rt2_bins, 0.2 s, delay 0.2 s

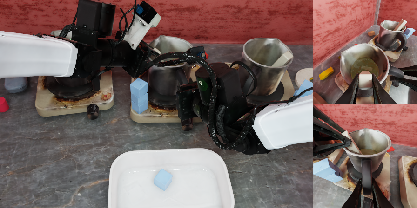R 395 -50 121, 86 29 -41, 33 -95 0, 17. L 461 25 168, 54 -72 -44, -80 -60 1, 23. Camera -85 29 599, 67 -2 -74, 0 -100 2

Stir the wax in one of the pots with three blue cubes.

0 128 128 128 128 128 128 255 129 128 128 128 127 128 98
